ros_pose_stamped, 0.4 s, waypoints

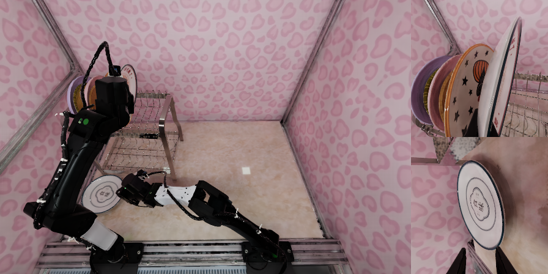R 224 332 77, 22 82 -53, -14 -51 -85, 32. L 406 256 491, 87 41 -27, 33 -89 -31, 6. Camera -122 -60 890, 64 0 -77, -1 -100 -1
right_pose: {position: {x: 0.2243, y: 0.3320, z: 0.0770}, orientation: {x: -0.866, y: 0.116, z: -0.060, w: 0.483}}
right_gripper: {position: 0.0319}
left_pose: {position: {x: 0.4060, y: 0.2556, z: 0.4905}, orientation: {x: -0.794, y: -0.047, z: -0.562, w: 0.226}}
left_gripper: {position: 0.0063}

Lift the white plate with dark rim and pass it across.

right_pose: {position: {x: 0.2200, y: 0.3219, z: 0.0547}, orientation: {x: -0.882, y: 0.125, z: -0.061, w: 0.450}}
right_gripper: {position: 0.0316}
left_pose: {position: {x: 0.4052, y: 0.2565, z: 0.4936}, orientation: {x: -0.791, y: -0.056, z: -0.568, w: 0.221}}
left_gripper: {position: 0.0000}
